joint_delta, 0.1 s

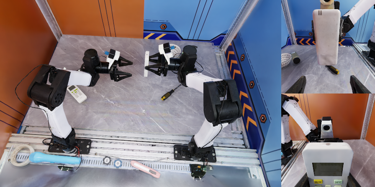R joints 13 101 56 44 -77 2, 349 -54 250, 1 100 -1, 100 -1 -3, 52. L joints -17 106 52 55 73 -1, 344 36 204, 1 -100 -1, -100 -1 1, 71. Camera -162 -40 842, 50 2 -86, 6 -100 1

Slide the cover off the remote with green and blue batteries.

R500496500499500498459 L487511513492491495499
